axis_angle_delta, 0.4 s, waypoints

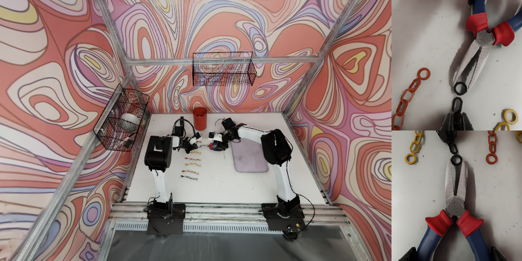R 399 12 24, 3 59 -80, 100 -5 0, 66. L 399 147 14, 26 -65 -71, -92 -39 1, 8. Camera -154 115 880, 63 3 -78, 0 -100 -4

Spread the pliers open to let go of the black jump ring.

right position: -0.1 0.0 -0.1; rotation: -0.39 0.67 -0.63 0.2; gripper: 8.1
left position: 0.0 0.1 0.1; rotation: 0.69 -0.34 0.64 0.4; gripper: 0.6
